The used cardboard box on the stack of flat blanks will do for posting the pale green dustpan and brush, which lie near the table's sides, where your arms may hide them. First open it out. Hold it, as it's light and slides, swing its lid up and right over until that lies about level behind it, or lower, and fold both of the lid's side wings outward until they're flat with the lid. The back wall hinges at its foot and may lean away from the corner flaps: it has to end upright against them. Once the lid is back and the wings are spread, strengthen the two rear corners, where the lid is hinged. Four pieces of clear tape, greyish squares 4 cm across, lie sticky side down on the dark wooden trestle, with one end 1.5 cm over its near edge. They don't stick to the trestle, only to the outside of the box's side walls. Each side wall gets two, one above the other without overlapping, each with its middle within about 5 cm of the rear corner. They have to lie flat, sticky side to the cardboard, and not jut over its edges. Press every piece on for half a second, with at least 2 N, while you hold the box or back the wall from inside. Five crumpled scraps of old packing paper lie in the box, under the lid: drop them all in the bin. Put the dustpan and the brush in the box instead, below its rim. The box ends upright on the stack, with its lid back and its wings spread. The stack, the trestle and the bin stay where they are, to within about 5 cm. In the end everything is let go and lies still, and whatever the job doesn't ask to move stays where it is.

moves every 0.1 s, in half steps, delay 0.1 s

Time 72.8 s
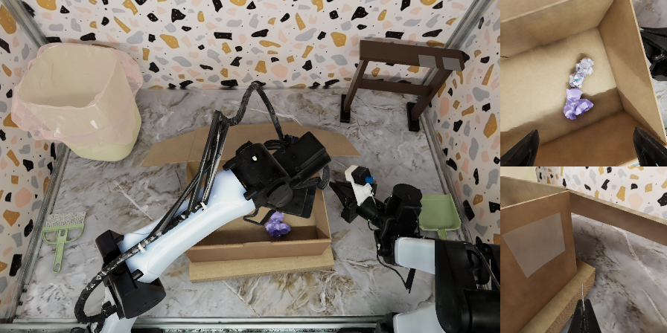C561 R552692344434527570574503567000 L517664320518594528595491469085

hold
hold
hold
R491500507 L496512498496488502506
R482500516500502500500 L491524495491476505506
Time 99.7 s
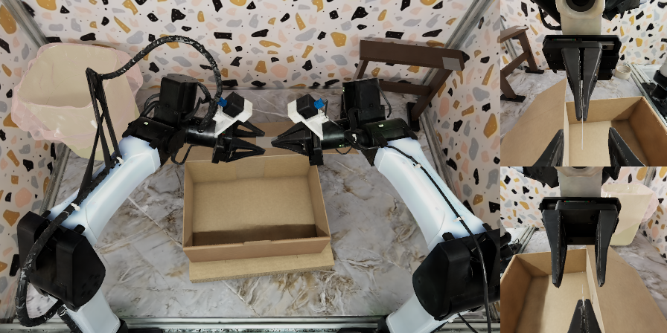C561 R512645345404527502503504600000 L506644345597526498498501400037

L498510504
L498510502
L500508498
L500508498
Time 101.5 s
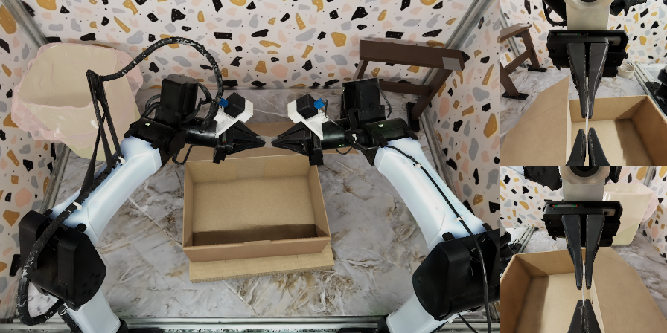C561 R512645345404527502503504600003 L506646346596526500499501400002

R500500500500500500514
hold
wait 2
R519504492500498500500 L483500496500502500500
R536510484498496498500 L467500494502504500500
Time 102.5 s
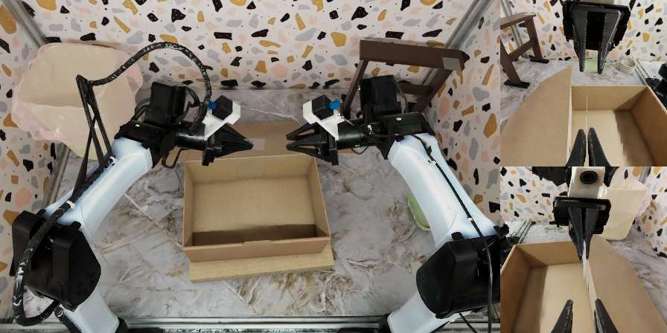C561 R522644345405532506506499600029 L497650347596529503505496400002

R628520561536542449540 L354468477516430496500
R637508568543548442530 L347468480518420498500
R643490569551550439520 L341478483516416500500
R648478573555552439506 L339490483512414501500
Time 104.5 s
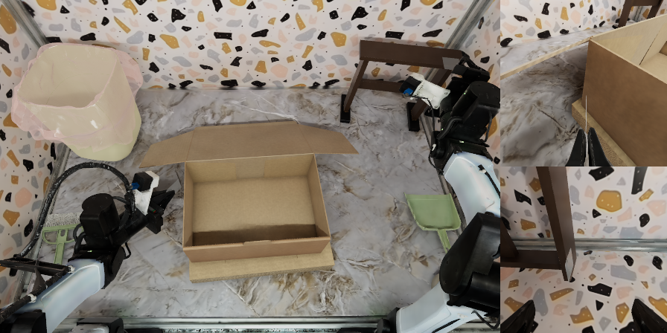C561 R621642391533513594509401510088 L450687336556535576581496442002

R533490506515514488500 L495450529520496502500
R524486501513510490500 L495452527520496502500
R520484500513508492500 L497458523518496500500
R518482498513508494500 L497474512512498501500
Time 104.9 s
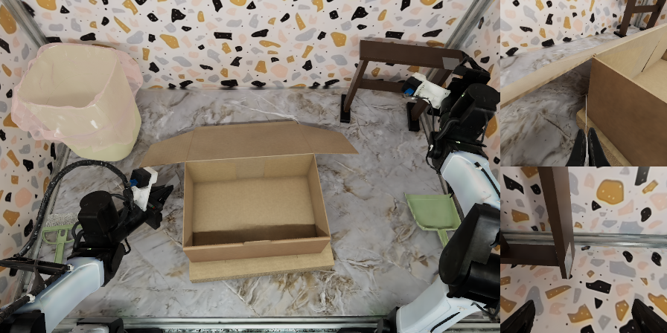C561 R623643392536509593505400508088 L450683338555530578582499443002

R516486498511508495500 L499490506
R516488498509508495500 L500496502
R514492498508506497500
R510496499506504497500
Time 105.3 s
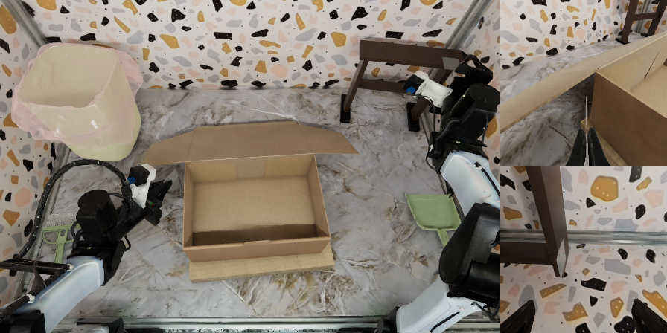C561 R625642392538506592503400505088 L449680339554527580582502443002

R506498499
hold
R498504500
R498506500
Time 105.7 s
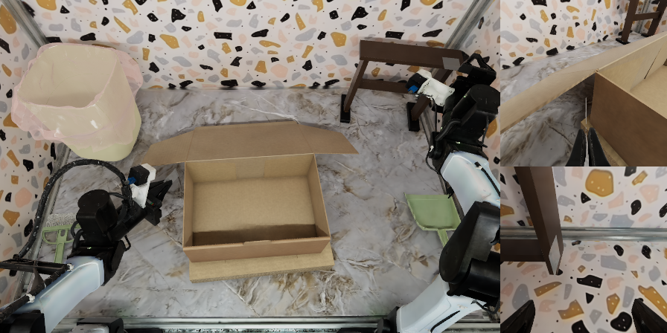C561 R626640392540503592502400502088 L449680339554527580582502443002

R498508500
R498506500
R498504500
hold
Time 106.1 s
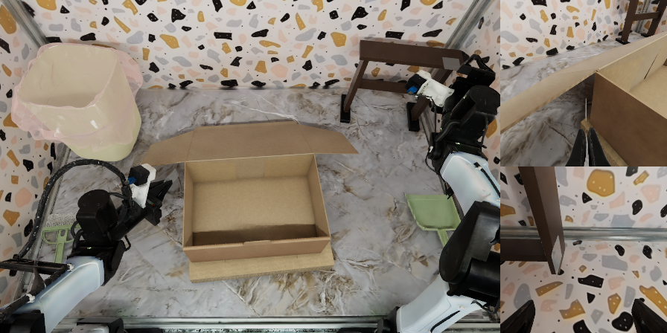C561 R626641392540503592502400502088 L449680339554527580582502443002

hold
R502506514 L507502507500498500500
R505510526500502500500 L516500516500496500500
R509514541 L524502515
R512502551 L524500511
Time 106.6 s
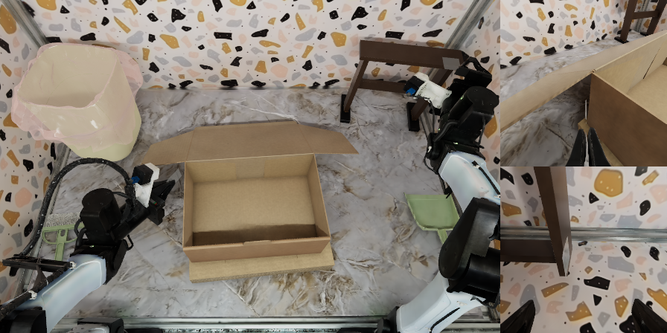C561 R627646394540506591503400505088 L452681340555528579582502443002

R512486549508502499500 L520496502502494500500
R509478543510502497500 L520496496502494498500
R506480532510502497500 L519496492502496498500
R501482524510500499500 L517494490504498498500
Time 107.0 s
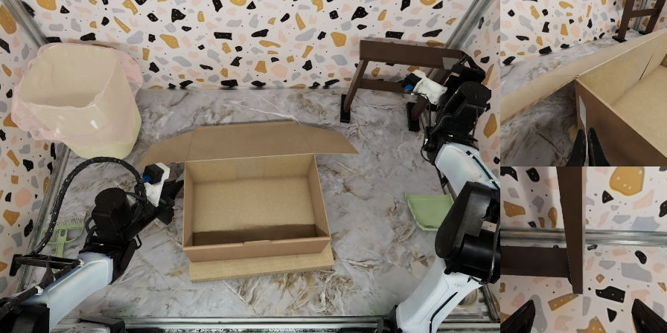C561 R629650401541507591503400506088 L457682340554529579582502443002

R498484518510500499500 L511496491
R496482517510500499500 L503496494
R496478517510500499500 L499496494
R494478517508498499500 L499496494
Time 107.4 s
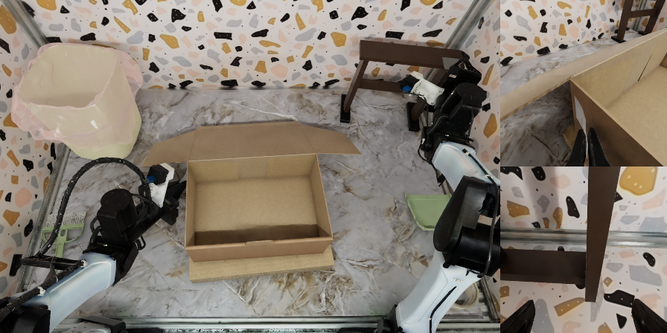C561 R630654403542508591504400507088 L459682340554529579582502443002

R493472513510498499500 L497496492504500500514
R493468511510498499500 L495496493504500500509
R493464509510498499500 L493498493502500500506
R493466509510498499500 L493504493
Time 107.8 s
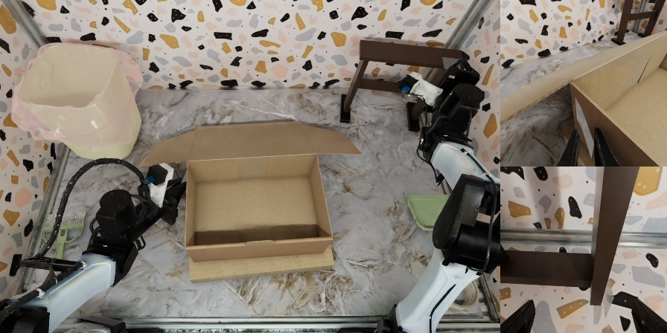C561 R630655403542507591503400506088 L459680340554527579582502443011

R493468509508498499500 L494510487
R493468509508498499500 L496512480
R493472507508498499500 L496514470496502500500
R495482505 L500512466494504501500
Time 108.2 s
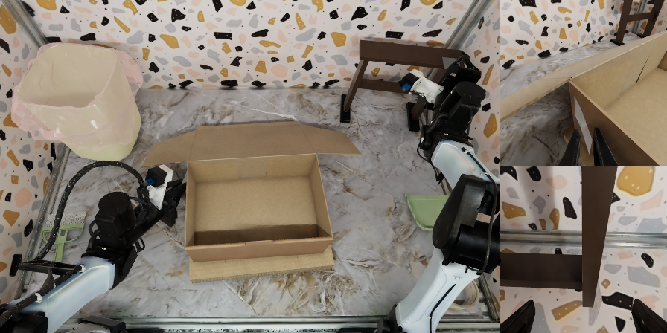C561 R630652404541505591503400504088 L458680338554527580582503443011

R496494502 L493514459494508501500
L483522456492510501500
L463528464490508501500
L449526474490506503500
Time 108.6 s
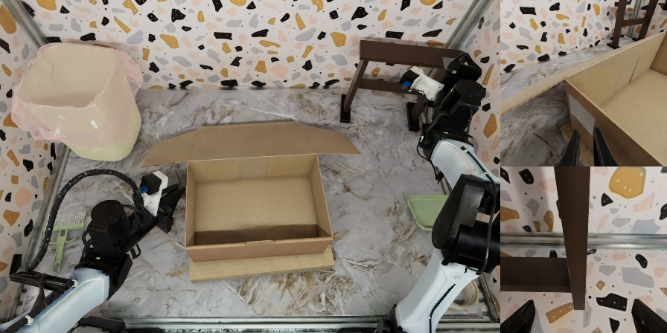C561 R630651404541503591502400503088 L457678334556524579581503442011

L450522486490502503500
L460522489490500501500
L482524488490504501500
L495524489490504501500
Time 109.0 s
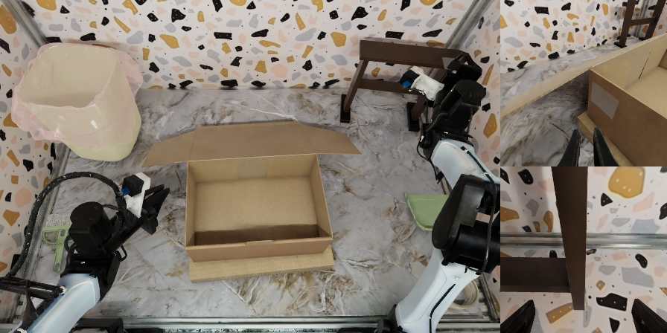C561 R630651404541503591503400502088 L448678334553524581583503444011

L501522488492506501500
L501522490492504501500
L499522490492504501500
L499522492492502501500
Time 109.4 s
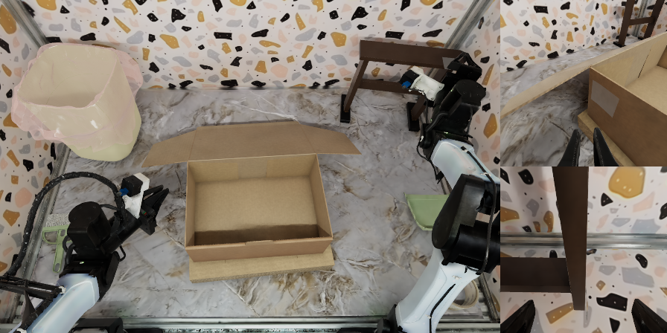C561 R630651404541503591503400502088 L448678333554524581582503443011

L499520492492502501500
L499518492492502501500
L500514496
L500508498
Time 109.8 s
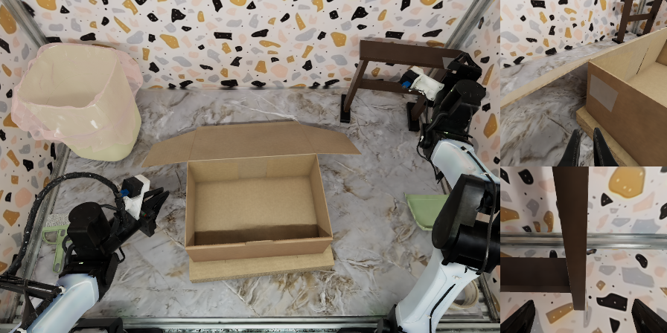C561 R630651404541503591503400502088 L448680332555526579582502443011

hold
hold
hold
hold
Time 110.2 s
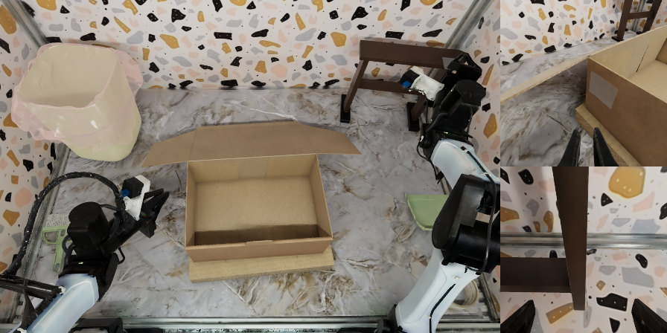C561 R630651405541503591503400502088 L448680332555527579582501442011

R500500500500500500460 L500500498496500500500
R500500500500502500460 L499500494494500499500
R500500500500500500460 L499488492492500499500
R500500500500500500460 L499470494
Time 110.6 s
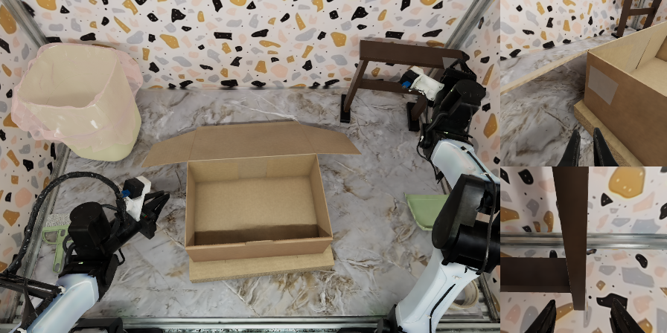C561 R629651405541503591503400502045 L448682331555530578582499442011

R500500500500500500461 L498448496496500500500
R500500500500500500480 L496430500
L496412500502504500500
R500508500 L500408498502506498500
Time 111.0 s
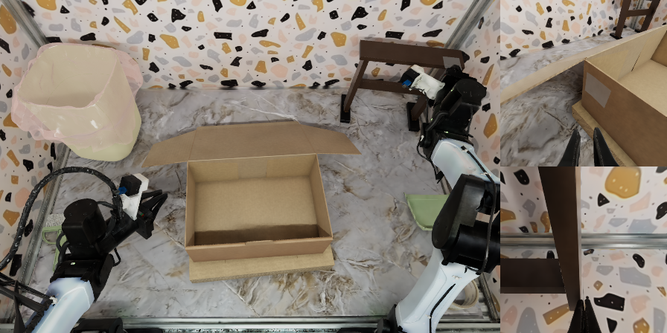C561 R630650405541502591502400501000 L447676330555532577582498442011

R500508498 L510406499502512498500
R500508498 L520404502504520500500
R500508500 L533414504506526499526
R500508500 L541424507508532499526
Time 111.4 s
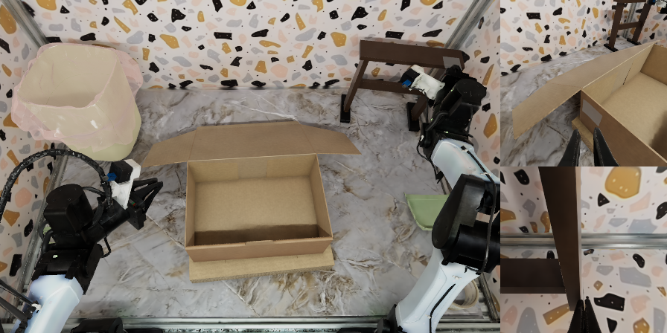C561 R630650405541502591502400501000 L449662331560529575578499438016

R500496498494500501500 L553446508506538499514
R500484500492500501500 L561454509506544499500
R496464482496500500500 L570458510506548499500
R492446465 L572458510506550499500
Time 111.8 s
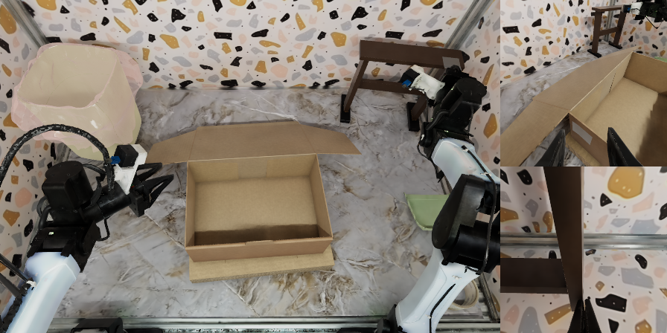C561 R630650405541504591503400503000 L455656334572529563566499425035

R477452422497496504500 L574460509506552499500
R462458384493492509500 L573462507506552499500
R426476374481480524500 L573466505504552498500
R400490387470470538500 L571470502502552498500
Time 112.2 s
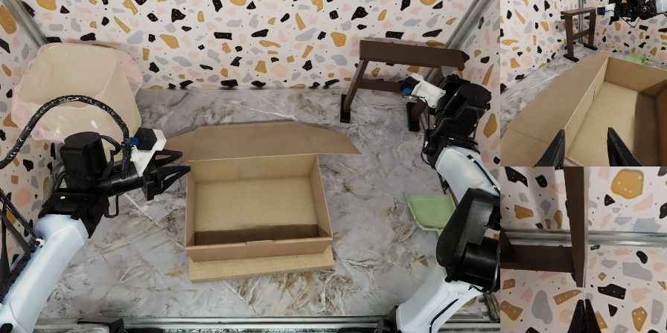C561 R625650395539512591507401510000 L465652339585528544547499411035

R368500405460458551500 L569470502500550498500
R342520410451452560500 L564472500500550498500
R326532414445446565500 L560474499500546496500
R325524414445446565500 L556476495498544496500
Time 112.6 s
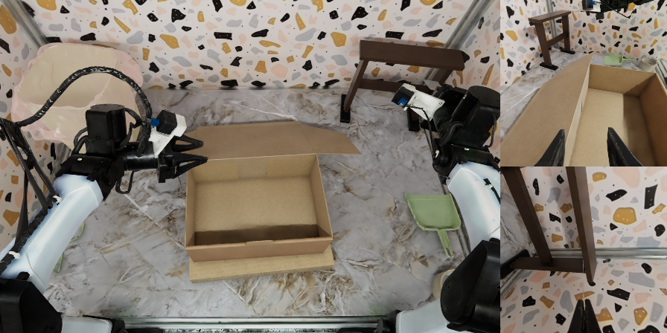C561 R607646381516532593524407528000 L476649343593528524525500403035

R330502414449446565500 L552478496498538496500
R332488409453448564500 L548474498498534496500
R332480407455446564500 L552476500498526496500
R331480405453446564500 L557476503498520496500
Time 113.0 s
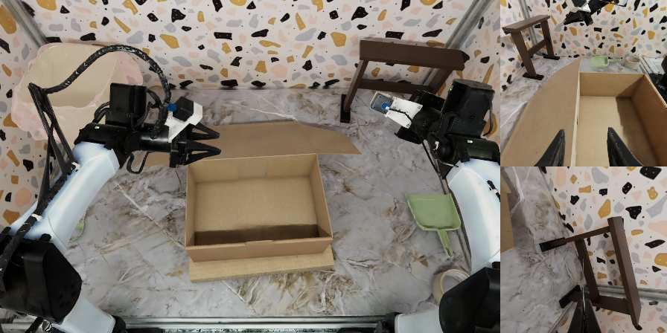C561 R582648373479552583538427556000 L483647347596528508508501400035

R334480407453446564500 L560482499498514496500
R334480411453446564500 L558482497498508496500
R337490415451444564500 L550484496
R339496419447444563500 L544486499
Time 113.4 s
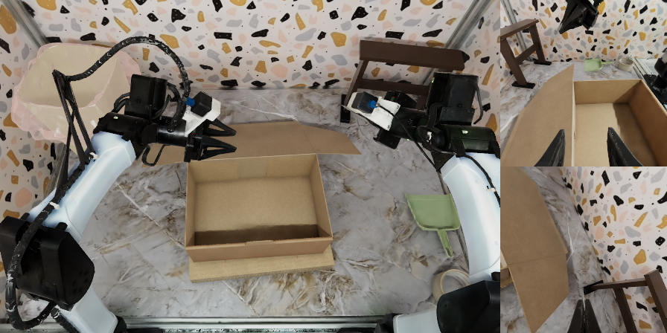C561 R557643363444554563538449577000 L492645346596527501501501400035

R346496422447444563500 L537490504500500500500
R348488424449444561500 L533496504
R362486428454448556500 L531500504
R373484435458452551500 L533498506
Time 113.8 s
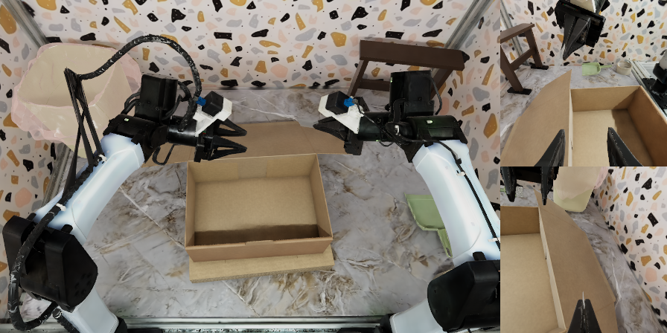C561 R532645354417546532525478594000 L497644346597526500499501400035

R399484446465460543500 L533498506
R418490453470466536500 L533498506
R445500462477476525500 L531498506
R464510468480482517500 L529500507
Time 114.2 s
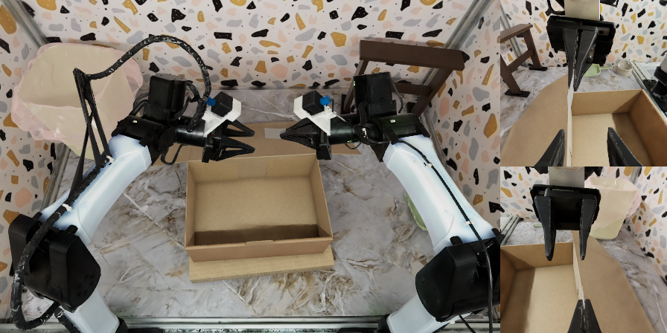C561 R515643348406532510509496600000 L501644345596526499499501400035

R481510476485488510500 L527500507498498500500
R492510483489492507500 L525500505
R498510484491494505500 L517500506
R500510484490494503500 L513498505
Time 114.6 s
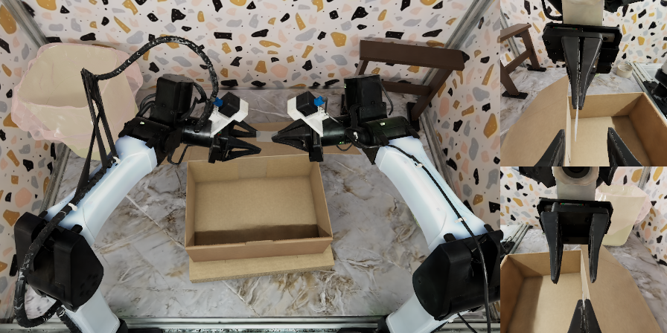C561 R512644347404529505505499600000 L504645345596526499499501400035

R500508484490494503500 L509496505
R500508484490494503500 L509498505
R500508486490496503500 L509498505
R501510488492498501500 L509498505
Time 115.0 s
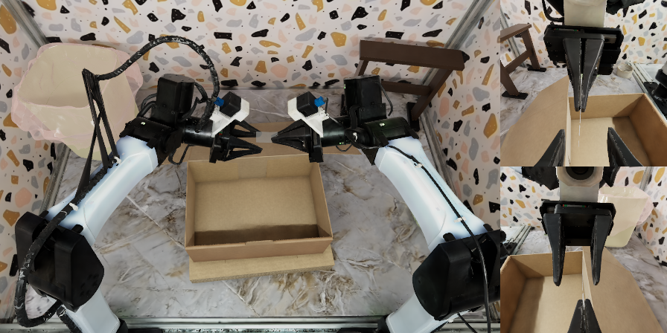C561 R512644346404527504504500600000 L505645345597526499499500400035

R501508492494498499500 L506498503
R502500496 L504496503
L502494504
R500494502 L502492502
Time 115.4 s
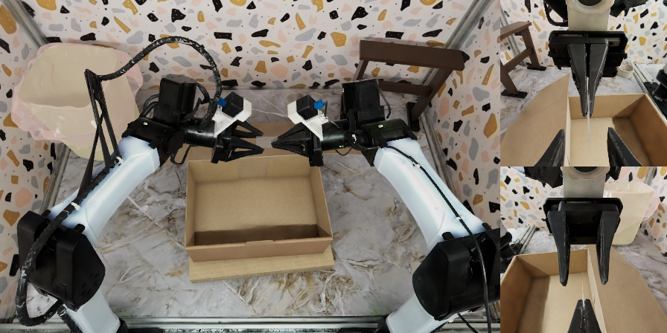C561 R512646344404527501503505600000 L505645345596527500500500400035

R500492504 L500494502
R498492504 L500496500
R500494504
R500496504
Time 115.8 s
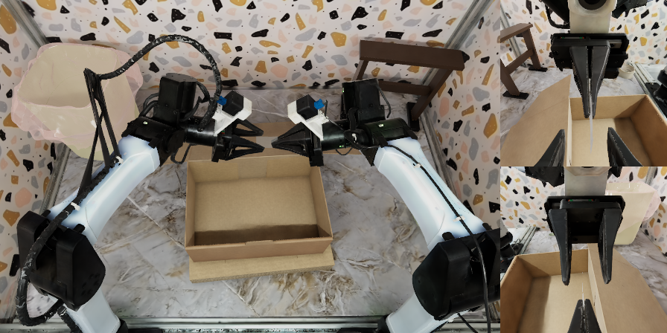C561 R512645344404528501502505600000 L506645346596527500500500400035

hold
hold
hold
hold
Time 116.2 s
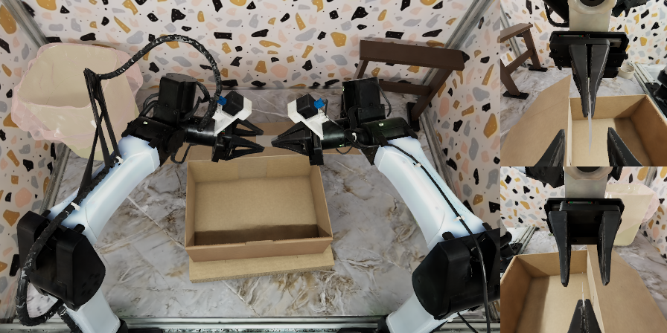C561 R512645344404527501502504600000 L506645346596527500500500400035

hold
L500500500500502500465
L500500500500502500465
L500500498500502500485
hold
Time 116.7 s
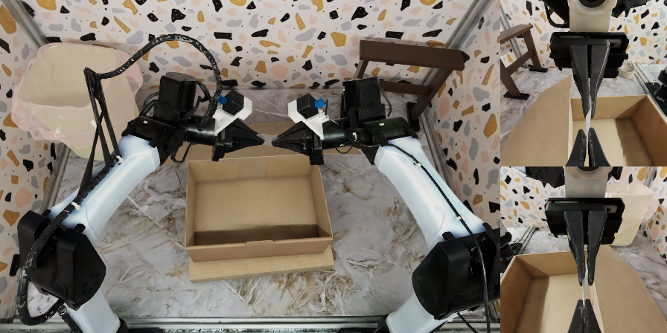C561 R512645345404527501502503600000 L506644346596526500500501400002

hold
hold
hold
hold
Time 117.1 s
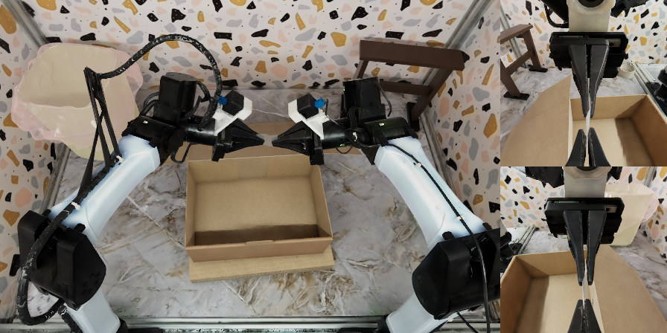C561 R512645345404527501503504600000 L506644346596527500500501400002

R498502500500502500520
R498502500500502500520
R498502500500500500515
R500502498
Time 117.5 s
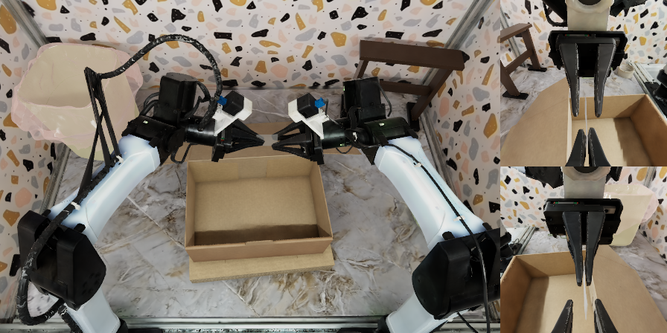C561 R512644345404527502503503600019 L506645346596527500499501400002

hold
hold
R519508492498500498500 L482500498
R539512485494500497500 L463500496502502500499
R562516495487510492500 L436498502504492500499
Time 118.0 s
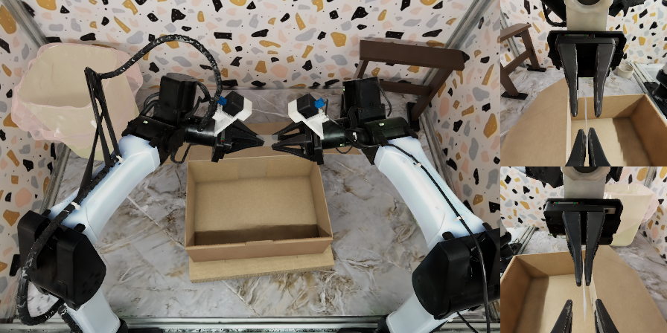C561 R512645344404528501502503600020 L505645345596527499498501400002

R579516505482522486500 L409494511506478499499
R574516511475542477530 L373496499504452498499
R562516513470558465530 L353488485508430497499
R552518498463570458516 L337490471508416499499
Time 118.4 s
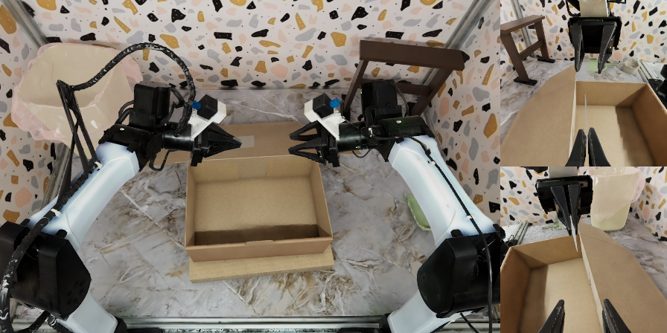C561 R523649346407536510516513598041 L490649345596528510512497401002

R554516496460578454500 L332490474510408501499
R555524491456580453500 L328500478510406501499
R561534491454582451500 L328516478506404501499
R565538490452584451500 L347526486510412501499
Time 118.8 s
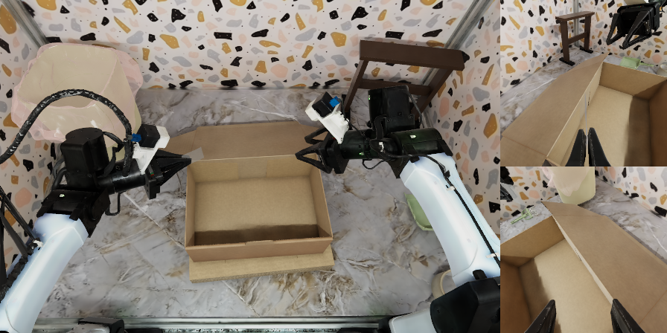C561 R528651344424558530550523584050 L464649336582528550552499415002

R567530488454584449500 L364534492516422500499
R569512486460582450500 L408556505520440500499
R569504486464582450500 L439574515524454501499
R567514486462580450500 L476588521524470501499
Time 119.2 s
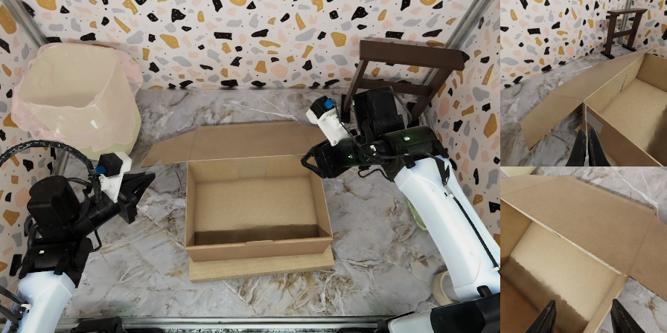C561 R534655342452580537581523554050 L446658331560526575578502437002

R563524486460578450500 L495586525526480501499
R556522493464568456500 L508574529524486499499
R548512496471560461500 L510562533522488499499
R535514508484546472500 L509540541522488499499
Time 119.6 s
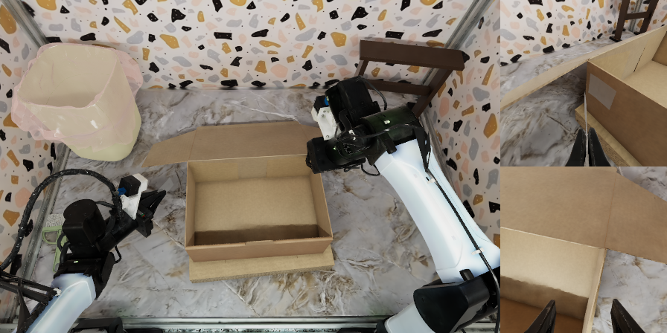C561 R538658341481593531597512522050 L447681332557529577581500441002

R524520517493536479500 L508530547520490500499
R515546522498522486500 L503522540514490500499
R508562531505512491500 L502520530508492501499
R507574527505506495500 L496496521510492501499
